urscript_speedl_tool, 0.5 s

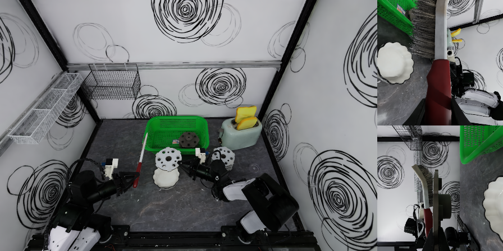R -46 695 398, -93 -2 38, -2 100 -1, 6. L -224 661 318, 78 26 56, 35 -93 -6, 31. Camera 882, -1 74 67, 100 1 0

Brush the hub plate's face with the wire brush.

speedl(in_tool([0.109, 0.019, -0.143, -0.05, 0.21, 0.00]), a=5) # right
rq_move(255) # right
speedl(in_tool([0.021, -0.177, -0.016, 0.91, 0.24, 0.32]), a=5) # left
rq_move(255) # left
